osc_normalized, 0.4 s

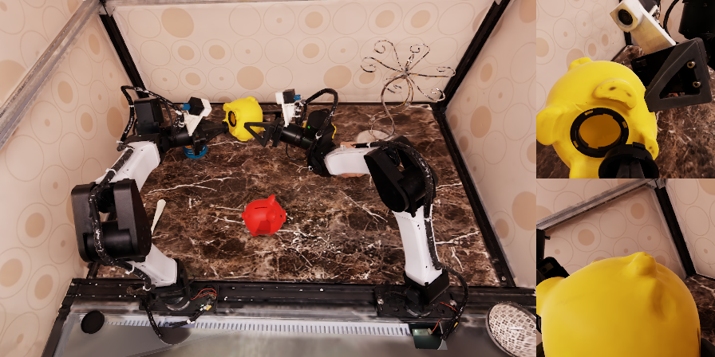R 426 114 233, 33 93 14, 87 -24 -44, 92. L 378 199 253, 42 -88 -20, -90 -40 -15, 0. Camera -186 43 841, 56 4 -82, 3 -100 -3

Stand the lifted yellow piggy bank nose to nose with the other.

[0.016, -0.015, 0.002, -0.005, 0.004, -0.001, -0.71, -0.003, 0.001, -0.001, 0.002, -0.001, -0.007, 1.00]
